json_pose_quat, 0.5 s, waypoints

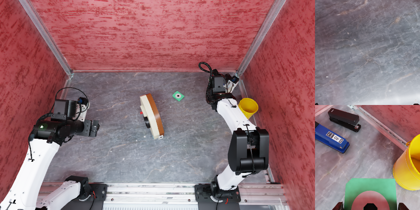R 431 -377 165, 51 -55 -66, -71 -70 3, 49. L 246 273 215, 48 -7 -88, -15 -99 0, 89. Camera -83 -38 924, 52 1 -85, 1 -100 -1
{"right": {"position": [0.431, -0.377, 0.165], "rotation": [0.172, 0.842, -0.347, 0.375], "gripper": 0.049}, "left": {"position": [0.246, 0.273, 0.215], "rotation": [0.018, 0.966, -0.072, 0.247], "gripper": 0.089}}

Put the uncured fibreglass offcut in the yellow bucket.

{"right": {"position": [0.415, -0.472, 0.182], "rotation": [0.268, 0.733, -0.494, 0.384], "gripper": 0.006}}
